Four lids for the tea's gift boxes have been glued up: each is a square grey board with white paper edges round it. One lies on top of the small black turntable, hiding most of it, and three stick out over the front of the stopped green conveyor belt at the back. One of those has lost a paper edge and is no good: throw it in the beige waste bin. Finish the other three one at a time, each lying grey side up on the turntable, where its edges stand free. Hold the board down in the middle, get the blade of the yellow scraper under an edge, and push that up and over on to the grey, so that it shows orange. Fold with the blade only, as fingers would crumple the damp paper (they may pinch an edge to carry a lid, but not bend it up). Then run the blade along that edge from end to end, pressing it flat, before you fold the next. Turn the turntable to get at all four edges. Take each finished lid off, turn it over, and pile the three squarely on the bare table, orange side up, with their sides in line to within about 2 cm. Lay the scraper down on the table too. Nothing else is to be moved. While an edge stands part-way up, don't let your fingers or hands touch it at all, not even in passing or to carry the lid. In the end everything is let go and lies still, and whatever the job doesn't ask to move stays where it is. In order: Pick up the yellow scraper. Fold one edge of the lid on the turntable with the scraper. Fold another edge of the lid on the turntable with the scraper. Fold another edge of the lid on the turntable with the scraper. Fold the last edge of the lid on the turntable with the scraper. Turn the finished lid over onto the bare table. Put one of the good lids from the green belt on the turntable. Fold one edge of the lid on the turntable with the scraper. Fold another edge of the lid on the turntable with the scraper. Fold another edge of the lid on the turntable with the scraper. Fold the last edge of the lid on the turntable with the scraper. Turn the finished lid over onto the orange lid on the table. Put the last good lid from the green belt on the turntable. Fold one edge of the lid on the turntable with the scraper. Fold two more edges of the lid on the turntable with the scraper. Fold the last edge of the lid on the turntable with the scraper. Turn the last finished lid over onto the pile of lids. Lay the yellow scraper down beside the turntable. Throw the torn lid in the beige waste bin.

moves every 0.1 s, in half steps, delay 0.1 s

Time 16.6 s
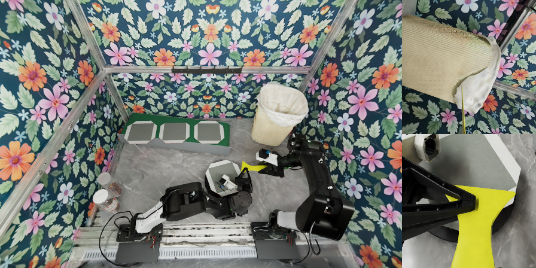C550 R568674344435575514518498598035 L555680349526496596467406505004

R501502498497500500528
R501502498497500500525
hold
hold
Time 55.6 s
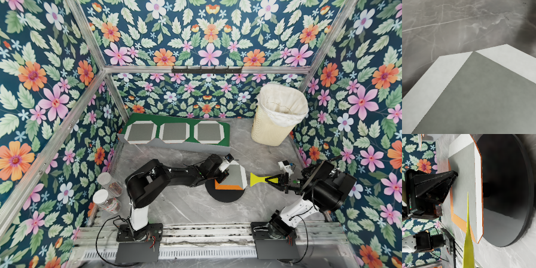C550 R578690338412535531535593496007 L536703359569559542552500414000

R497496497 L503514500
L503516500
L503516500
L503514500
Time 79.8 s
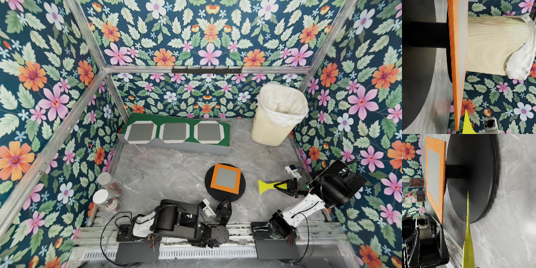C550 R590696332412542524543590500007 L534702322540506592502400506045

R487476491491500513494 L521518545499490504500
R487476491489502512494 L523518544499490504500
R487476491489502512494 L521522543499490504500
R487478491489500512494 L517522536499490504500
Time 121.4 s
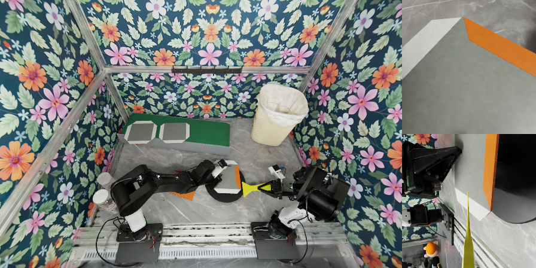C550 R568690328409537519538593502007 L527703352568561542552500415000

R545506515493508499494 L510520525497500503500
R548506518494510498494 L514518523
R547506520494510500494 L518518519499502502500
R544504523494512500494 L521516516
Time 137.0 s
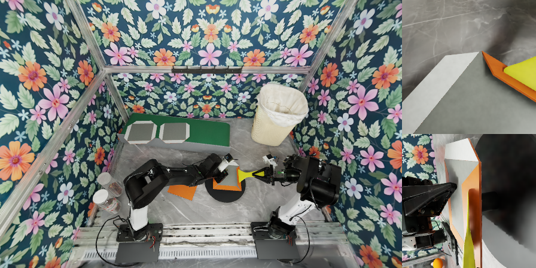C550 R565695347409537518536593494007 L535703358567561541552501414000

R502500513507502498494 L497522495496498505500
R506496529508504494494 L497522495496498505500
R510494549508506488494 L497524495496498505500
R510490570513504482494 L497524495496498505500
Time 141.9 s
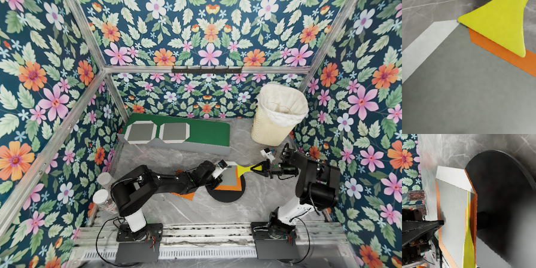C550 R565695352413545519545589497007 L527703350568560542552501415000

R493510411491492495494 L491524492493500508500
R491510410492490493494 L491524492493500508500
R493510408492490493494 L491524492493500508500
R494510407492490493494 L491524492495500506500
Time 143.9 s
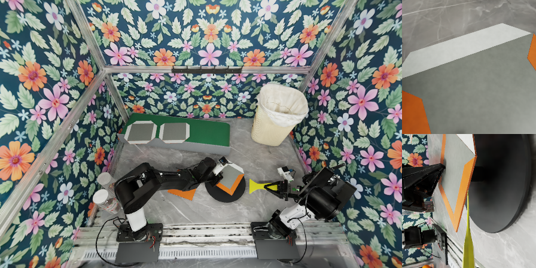C550 R577692331414540533541591496007 L529703355567561543553501415000

R490480539495510517494 L518514513
R481480531495504514494 L522516511498502499500
R482482524497500513494 L523516510
R488484516496500510494 L526516507
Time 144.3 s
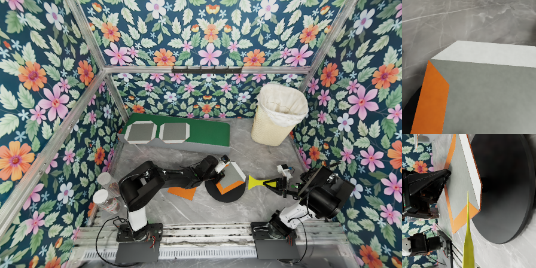C550 R575691334413537533538593496007 L531703358567560543553501415000

R494486513496502507494 L527516502
R498488511496504507494 L526516501
R499488510496504507494 L521518500
R498488509496502507494 L514518502
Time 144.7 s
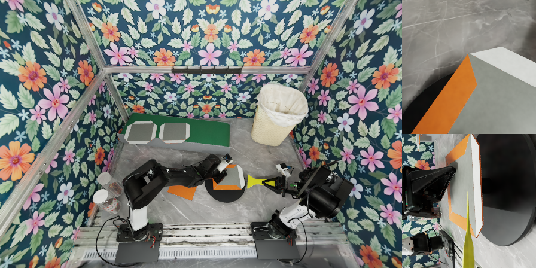C550 R574691335413536533537593496007 L534703358568560542552500415000

R498488509496502507494 L510516501
R498490506495502506494 L506516500
R497492503495502506494 L504518501
R497494500495502506494 L504516501
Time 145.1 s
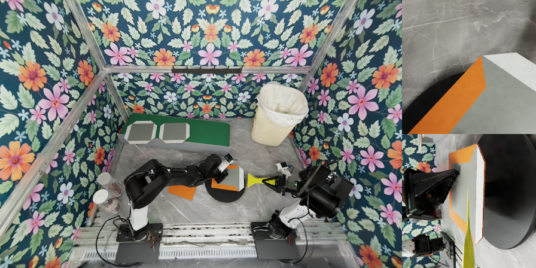C550 R575690336413535534536593495007 L535703358569560542552500414000

R497496497496500505494 L504518501
R497498497 L504516501
L504516501
L504516501
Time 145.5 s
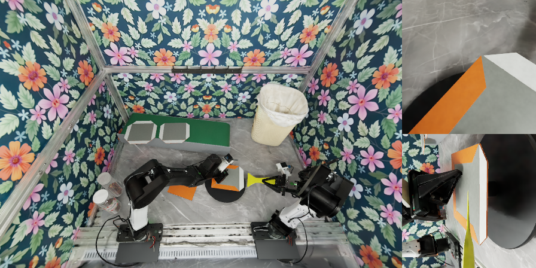C550 R574689336412534534534594494007 L535703358569560542552500414000

L504516501
L504516501
L504516501
L504518501
R510528504498496485494 L501518498499498504500
R519556506494492471494 L500520497498498506500
R521570513492490464494 L498522496496498507500
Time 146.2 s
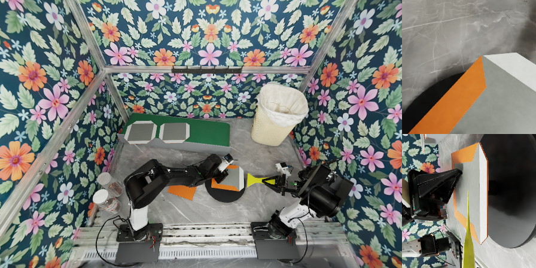C550 R574691336413537532536593492007 L535703358568560542552500414000

R521574518495490461494 L497524492495498509500
R506552529498492475494 L497522492495498509500
R492530536501496487494 L497522492496498507500
R482508530504498498494 L495522493496498507500
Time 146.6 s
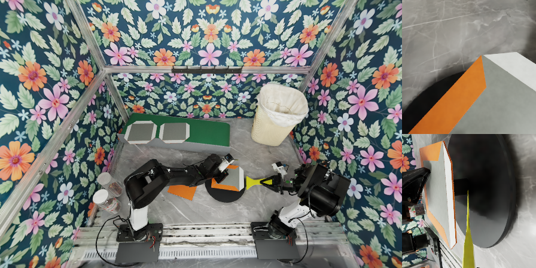C550 R573698339415547524547588492007 L535703358568561542552501415000

R480494523506500505494 L497522492496498507500
R482478511508502512494 L497522492496498507500
R483468501510502516494 L497522492496498507500
R486466501510504516494 L497522492496498507500
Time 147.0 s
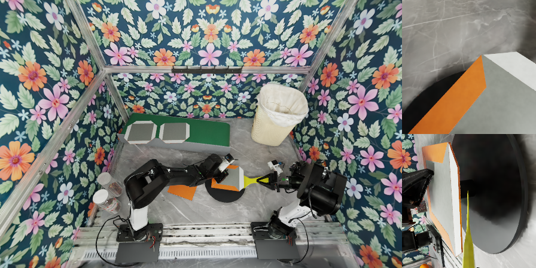C550 R570697340413544523544590492007 L535703358568561542552501415000

R487468502510504516494 L497522492495498506500
R488478514508504512494 L497522492495498506500
R487486521508506509494 L497522492496498505500
R485494532508506507494 L497522492496498505500
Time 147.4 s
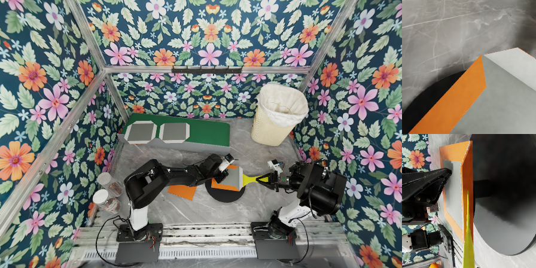C550 R568694340410538524537593493007 L535703358567561542552501415000

R487502539507506504494 L497522492496498505500
R489508543507506501494 L497522492496498505500
R493512544508504497494 L497522492496498505500
R494512537508504494494 L497522492496498505500
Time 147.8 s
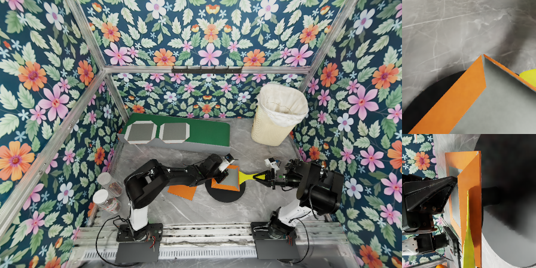C550 R565694344410536524535593492007 L535703358567561542552501415000

R496512531508502494494 L497522492496498505500
R499504523508502497494 L497522492496498505500
R501498514507502498494 L497522492496498505500
R508494531508504494494 L497522492496498505500
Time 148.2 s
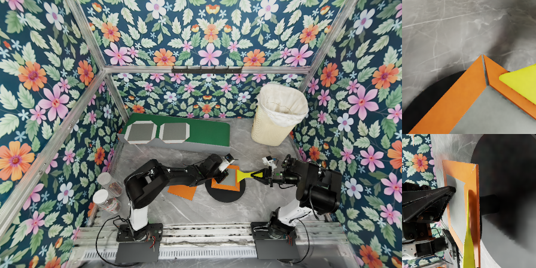C550 R564695346410537523536593491007 L535703358567561542552501415000

R510492549509504487494 L497522492496498505500
R513488570514504481494 L497522492496498505500
R517488581515502476494 L497522492496498505500
R516490570517502475494 L497522492496498505500
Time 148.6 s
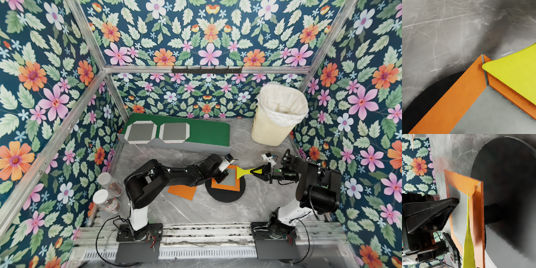C550 R564693353411540524539592491007 L535703358567561542552501415000

R515494556517500478494 L497522492496498505500
R509506524513500485494 L497522492496498505500
R507512501511500488494 L497522492496498505500
R507512498511500491494 L497522492496498505500
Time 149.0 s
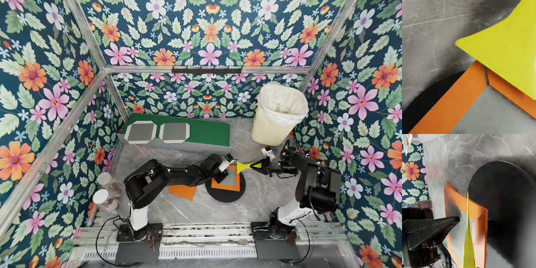C550 R564692357413544524544590494007 L535703358567561542552501415000

R506510500511500491494 L497522492496498505500
R509506505514500491494 L497522492496498505500
R509504508514500491494 L497522492496498505500
R509504508514500491494 L497522492496498505500
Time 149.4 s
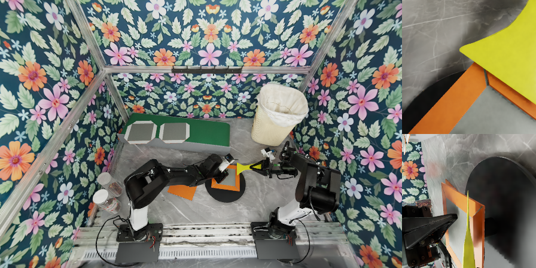C550 R564693356413544523544590493007 L535703358567561542552501415000

R509504508514500491494 L497522492496498505500
R508504507512500492494 L497522492496498505500
R506502505508500494494 L497522492496498505500
R505502504505500497494 L497522492496498505500
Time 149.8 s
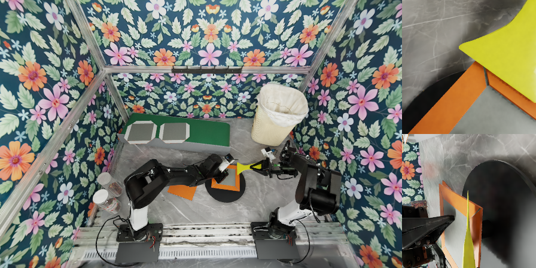C550 R564693356415546525546589496007 L535703358567561542552501415000

R503502503 L497522492496498505500
L497522492496498505500
L497522492496498505500
L497522492496498505500
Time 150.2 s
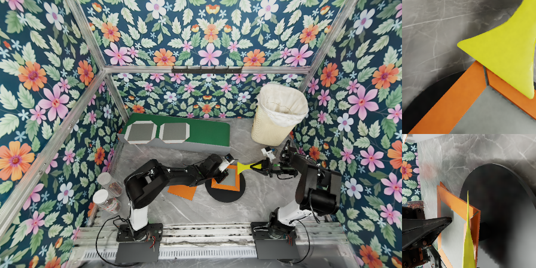C550 R565694357415546526548588499007 L535703358567561542552501415000

L497522492496498505500
R498510493 L497522492496498505500
R498520487494500500494 L497522492496498505500
R494520471487500502494 L497522492496498505500
R494518458480498501494 L497522492496498505500
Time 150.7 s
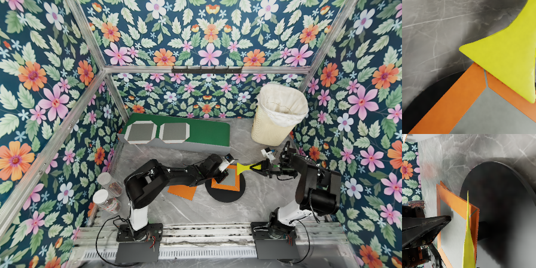C550 R564694356414545526546589498007 L535703358567561542552501415000

R492516442479498500494 L497522492496498505500
R493512432477496499494 L497522492496498505500
R491512425481496497494 L497522492496498505500
R491510423487496497494 L497522492496498505500
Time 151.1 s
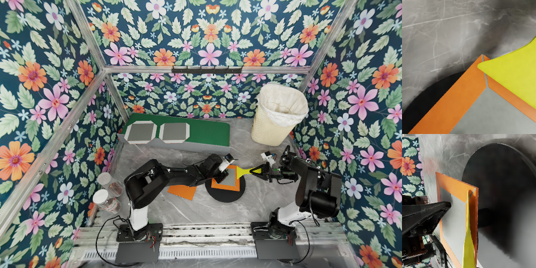C550 R563695349414545523545589494007 L535703358567561542552501415000

R489512419487496497494 L497522492496498505500
R487512417487496497494 L497522492496498505500
R487512417487494497494 L497522492496498505500
R487512414487494497494 L497522492495498506500
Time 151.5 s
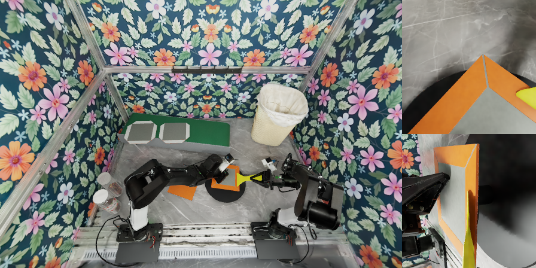C550 R562695339414545524545589494007 L535703358567561542552501415000

R487510412487492497494 L495522493496498505500
R486510410487492497494 L495522493496500505500
R484504409490488499494 L495522493495500506500
R481500409493486502494 L495522493495500506500
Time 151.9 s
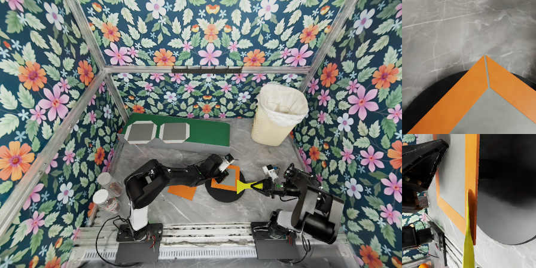C550 R561695329414545525545589495007 L535703358567561542552501415000

R485480423498486509494 L495522493495500506500
R490460438503488518494 L495522493495500506500
R497450460503490521494 L495522493495500506500
R501448474502494525494 L495522493495500506500
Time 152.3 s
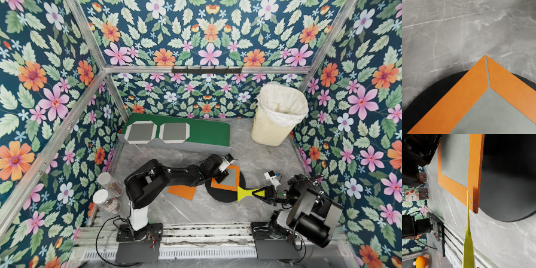C550 R561693322412541525542591499007 L535703358567561542552501415000

R512466489500492516494 L500520494497500503500
R526482501495494509494 L504518498
R537492509492492503494 L510518498500500500500
R548494512490492502494 L514516499
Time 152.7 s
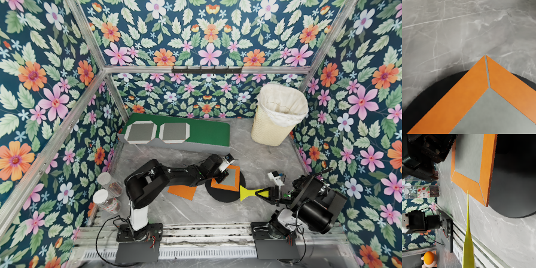C550 R564691322410537525539592501007 L535703358567561542552501415000

R555494516489492504494 L523488504505500491500
R558494519489494506494 L526458510510498482500
R556494518488494508494 L534420516518498470500
R555492516488494508494 L544384523524498460500
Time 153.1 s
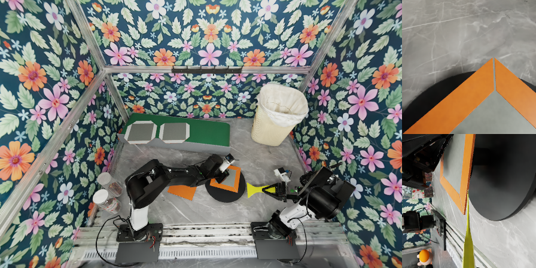C550 R576693328411540523541591501007 L536703358568560542552501415000

R552490516488494508494 L551350526531500450500
R552488516488494511494 L560312534537500439500
R543488514487496512494 L568284538544500432500
R535488512487498512494 L575258542547500425500
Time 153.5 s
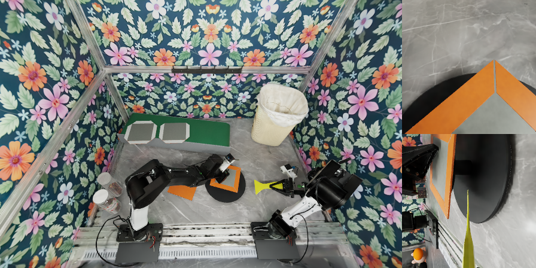C550 R586695333412542522543590502007 L537702359569558543553500415000

R514484502488498514494 L572272524534486418500
R500480494488500514494 L571290504521474415500
R492480491487500515494 L563316473500456406514
R491480489487500515494 L552338455482440396507
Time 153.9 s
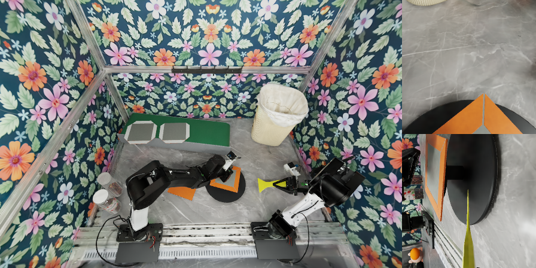C550 R589695334412542522544590503007 L543696356572549550560493420002

R491480489487500515494 L533352447470428386524
R491480489487500515494 L522352448463418375518
R491480489487500515494 L505356449461416362531
R489480491487500515494 L494360447459414355519
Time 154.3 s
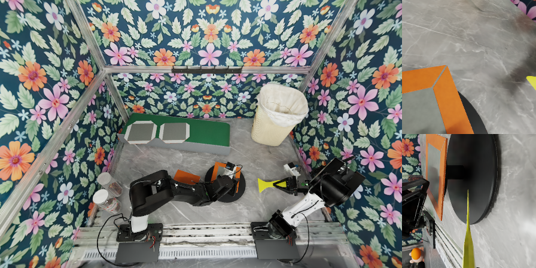C550 R589696334412542522543590502007 L545698341564542564577462448034

R489478491488500514494 L477370445460416348511
R489476491489500512494 L468378440460418342500
R488476489489500512494 L458396442463424342500
R487476491489500512494 L451412444466428345500
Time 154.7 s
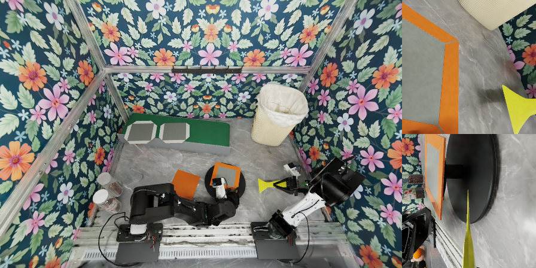C550 R590696334412542521543590502007 L539697327554528580562423485044

R487476491488500514494 L459434462472442361500
R487476491488500514494 L469452475478452377500
R487476491488500514494 L488474495486466400500
R485476490490500515494 L503486503490476417500
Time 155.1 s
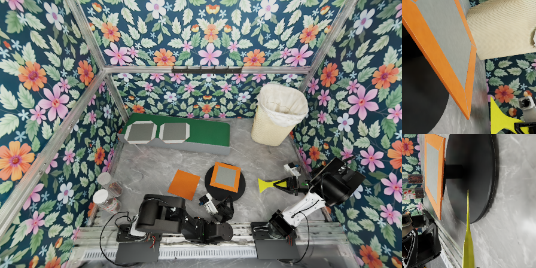C550 R590696334412542521544590502007 L531703321542517589533406502044

R485476490490500515494 L514482505493486430500
R485476490490500515494 L521470503494492437500
R485476490490500515494 L526444501495494439500
R485476490490500515494 L526430501495496442500
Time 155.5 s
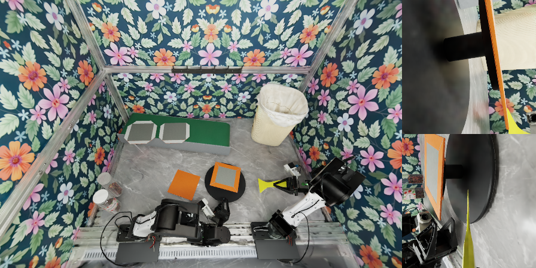C550 R590696334412542521543590502007 L530713321540515591527404504044

R485476490488500514494 L527422500496496444500
R485474490489500512494 L527422500496496446500
R485474490489500512494 L525426498497496449500
R487474491489500512494 L524428500498496453500
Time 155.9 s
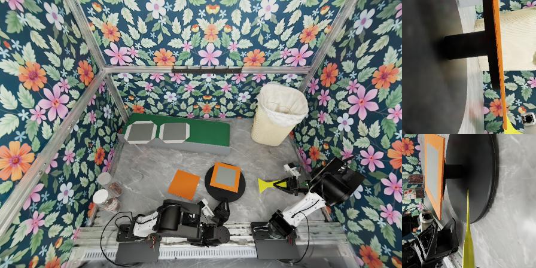C550 R590696334412542521543590502007 L530711321540514591523403505044

R485474490489500512494 L524432500497496455500
R488474489489502512494 L521438500497498460500
R488474489491502513494 L517448499498500466500
R487474491491500513494 L511458499497500473500
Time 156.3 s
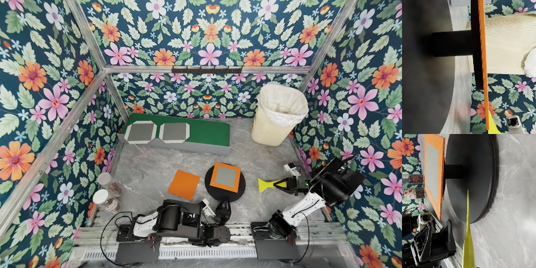C550 R590696334412542521543590501007 L532707321540510591513401505044

R485474490491500513494 L508466499497500479500
R485474490491500513494 L507476498499500486500
R485474490491500513494 L504488498499500492500
R485474490491500513494
